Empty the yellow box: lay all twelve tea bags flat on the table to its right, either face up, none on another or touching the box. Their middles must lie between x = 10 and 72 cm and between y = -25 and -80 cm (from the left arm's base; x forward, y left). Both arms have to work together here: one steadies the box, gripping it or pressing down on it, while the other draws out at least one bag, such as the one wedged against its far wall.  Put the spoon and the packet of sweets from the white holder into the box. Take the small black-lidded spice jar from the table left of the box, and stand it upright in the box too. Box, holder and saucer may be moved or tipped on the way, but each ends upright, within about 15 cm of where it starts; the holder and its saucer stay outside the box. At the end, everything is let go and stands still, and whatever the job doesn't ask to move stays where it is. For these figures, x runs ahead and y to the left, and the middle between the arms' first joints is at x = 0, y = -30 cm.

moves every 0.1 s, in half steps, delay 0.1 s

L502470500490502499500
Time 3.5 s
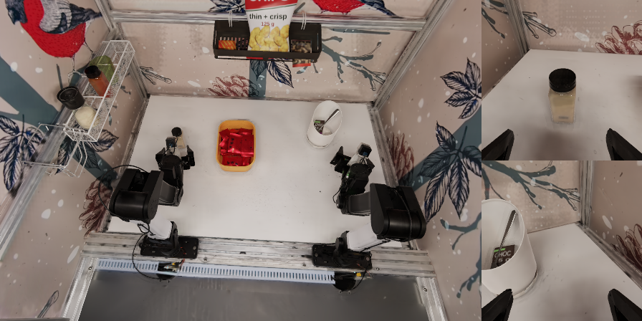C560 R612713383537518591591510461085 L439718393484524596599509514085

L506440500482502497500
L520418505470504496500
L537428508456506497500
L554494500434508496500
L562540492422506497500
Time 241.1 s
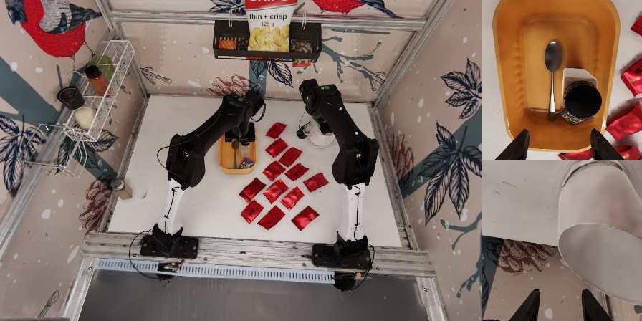C560 R592700410557579524468494595036 L503711395496598521600504500056

L487456479
L487454479506502498500
L489456481506502498500
L493460486506502498500
L495466490504502496500
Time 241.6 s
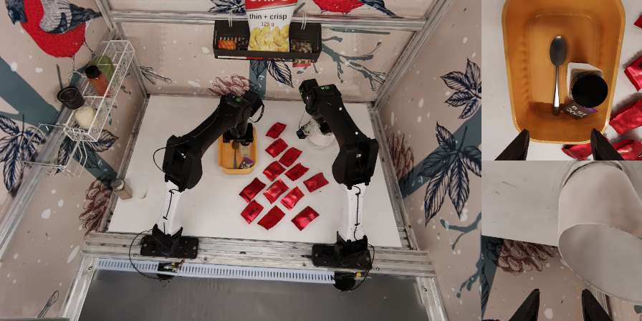C560 R592700410557579524468494595036 L501708393496597522600504500056

L495468490
L497468490504502496500
L499468488504504496500
L499470490504504496500
L498480494
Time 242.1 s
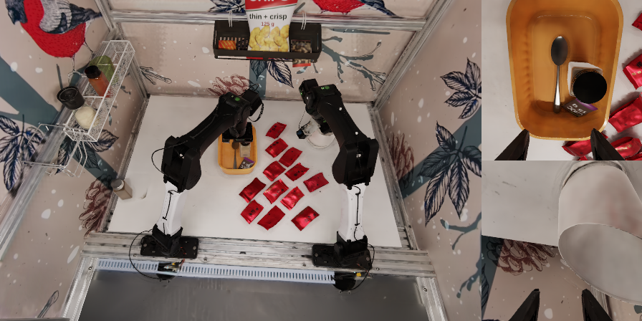C560 R592700410557579524468494595036 L501705392497597523600503500056

L500494496
L500506498
L502508498
L502508500
L504506500
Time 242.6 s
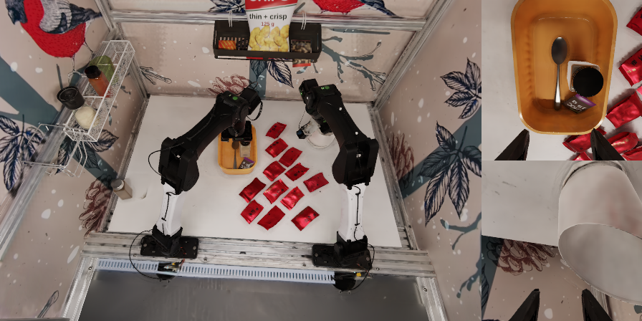C560 R592700410557579524468494595036 L500704392498597524600502499056

L502504502
L502504502
L502504502
L502504502
L500504502
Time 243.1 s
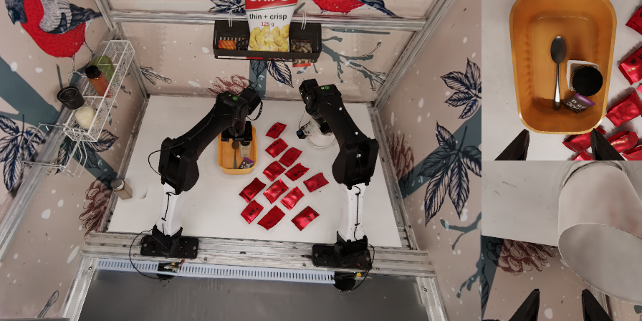C560 R592700410557579524468494595036 L500704392498597524600502499056

L500504502
L500504502
L502504502
L502504502
L502504502
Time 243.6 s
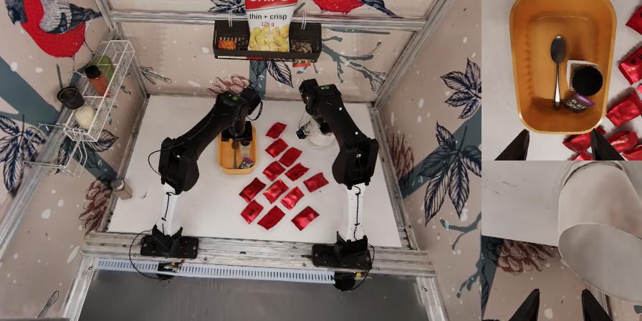C560 R592700410557579524468494595036 L500704392498597524600502499056

hold
L500504502
hold
hold
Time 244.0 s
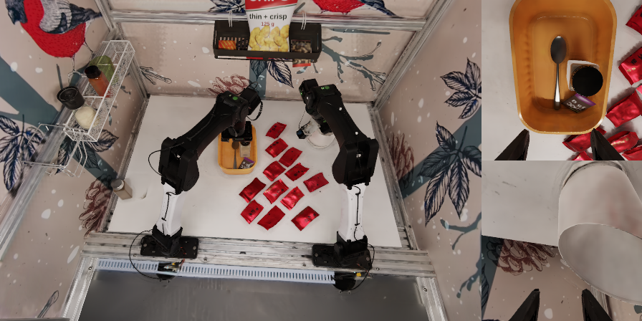C560 R592700410557579524468494595036 L500704392498597524600502499056

done
